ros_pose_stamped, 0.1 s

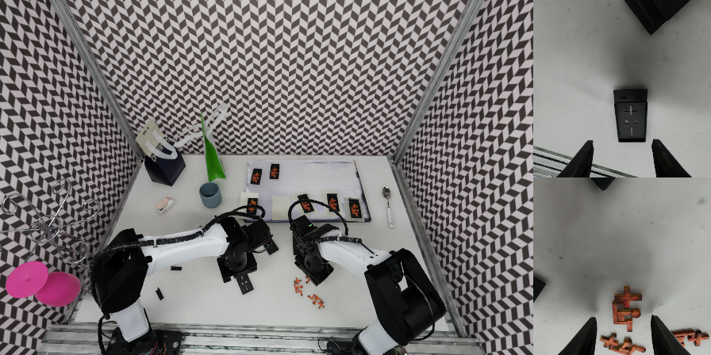R 215 -167 23, 0 0 -100, -72 -69 0, 46. L 191 58 59, -2 4 -100, 45 -89 -4, 54. Camera -102 -61 881, 64 5 -77, 6 -100 -2
right_pose: {position: {x: 0.2153, y: -0.1670, z: 0.0231}, orientation: {x: -0.920, y: 0.391, z: 0.001, w: 0.000}}
right_gripper: {position: 0.0457}
left_pose: {position: {x: 0.1914, y: 0.0582, z: 0.0588}, orientation: {x: -0.973, y: -0.231, z: 0.005, w: 0.020}}
left_gripper: {position: 0.0544}

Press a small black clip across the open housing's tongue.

right_pose: {position: {x: 0.2131, y: -0.1691, z: 0.0124}, orientation: {x: -0.919, y: 0.395, z: 0.002, w: -0.001}}
right_gripper: {position: 0.0454}
left_pose: {position: {x: 0.1954, y: 0.0795, z: 0.0721}, orientation: {x: -0.993, y: -0.115, z: 0.001, w: 0.007}}
left_gripper: {position: 0.0492}
